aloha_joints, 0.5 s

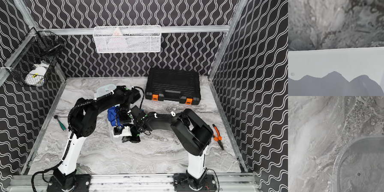R joints 47 104 59 -18 -35 -50, 199 49 58, -18 66 -73, 96 26 0, 6. L joints -39 132 107 -75 -4 37, 328 62 37, -8 15 -98, -97 -25 4, 50. Camera -156 -72 869, 64 1 -77, -1 -100 -2
[-0.677, 2.298, 1.875, -1.302, -0.071, 0.649, 0.54, 0.820, 1.822, 1.029, -0.320, -0.616, -0.875, 0.06]

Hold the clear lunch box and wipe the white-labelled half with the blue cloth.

[-0.703, 2.527, 2.249, -1.510, -0.111, 0.577, 0.13, 0.824, 1.822, 1.040, -0.347, -0.602, -0.852, 0.00]
